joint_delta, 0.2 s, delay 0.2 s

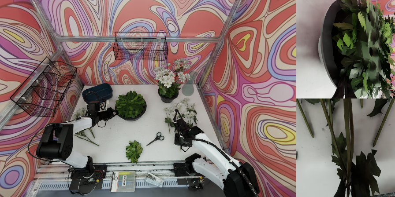R joints 25 53 31 -58 9 35, 149 -264 51, 21 -6 -98, -20 -98 1, 5. L joints -5 88 39 8 36 -33, 364 175 90, 55 -64 -54, -5 -67 74, 4. Camera -145 -34 857, 64 -2 -77, -2 -100 1

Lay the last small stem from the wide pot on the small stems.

R496503464537495496498 L501507492465488498499
